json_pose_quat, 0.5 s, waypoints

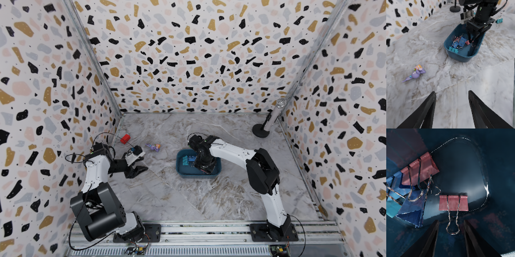R 287 -2 44, -1 2 -100, -46 -89 -2, 41. L 265 296 153, 39 -70 -59, -87 -49 0, 59. Camera -123 74 891, 64 -2 -77, -1 -100 2
{"right": {"position": [0.287, -0.002, 0.044], "rotation": [0.009, -0.971, 0.239, 0.005], "gripper": 0.041}, "left": {"position": [0.265, 0.296, 0.153], "rotation": [0.229, 0.771, -0.451, 0.388], "gripper": 0.059}}

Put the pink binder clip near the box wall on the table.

{"right": {"position": [0.287, -0.004, 0.044], "rotation": [0.002, -0.970, 0.242, 0.003], "gripper": 0.040}, "left": {"position": [0.266, 0.295, 0.154], "rotation": [0.230, 0.772, -0.451, 0.385], "gripper": 0.060}}
